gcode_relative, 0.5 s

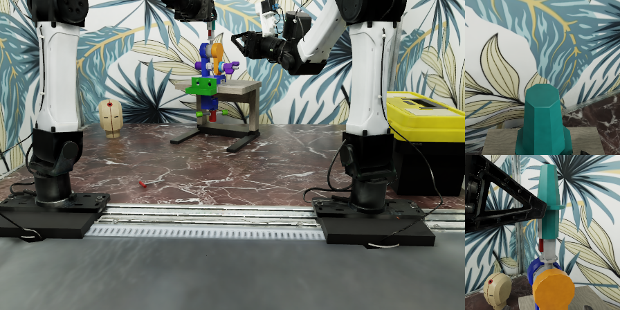R 428 -51 322, 60 78 20, 80 -61 -1, 44. L 481 46 382, 89 -37 -26, -38 -92 1, 47. Camera -658 -73 354, 95 4 -32, 4 -100 0

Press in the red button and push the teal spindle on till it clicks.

T1 G91 G1 X0.0 Y0.0 Z0.0 A0.0 B0.0 C0.0 S44.3
T2 G91 G1 X-29.2 Y10.6 Z-2.3 A-16.2 B3.7 C2.6 S42.9
